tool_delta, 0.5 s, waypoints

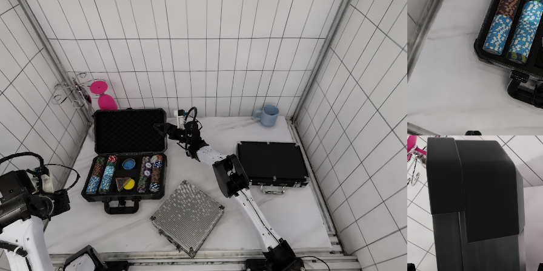R -209 762 703, -91 -5 41, 22 79 58, 92. L -462 665 287, -20 85 48, 92 0 38, 0. Camera 881, 0 76 65, 100 1 0

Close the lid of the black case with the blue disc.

R506458510497495468501 L499500500500500499500
